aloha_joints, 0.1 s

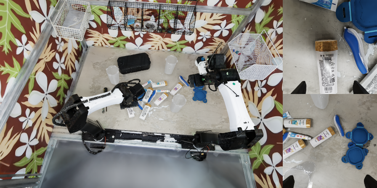R joints 8 74 82 -68 -4 -7, 300 -244 256, 48 14 -87, 29 -96 1, 94. L joints -48 81 53 -54 -11 -64, 197 133 80, 24 2 -97, 28 -96 5, 61. Camera -178 43 944, 47 2 -88, 7 -100 2
[-0.837, 1.412, 0.928, -0.934, -0.190, -1.118, 0.65, 0.145, 1.286, 1.437, -1.184, -0.067, -0.122, 1.00]

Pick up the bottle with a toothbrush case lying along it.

[-0.852, 1.428, 0.952, -0.999, -0.190, -1.179, 0.65, 0.145, 1.286, 1.437, -1.184, -0.067, -0.122, 1.00]
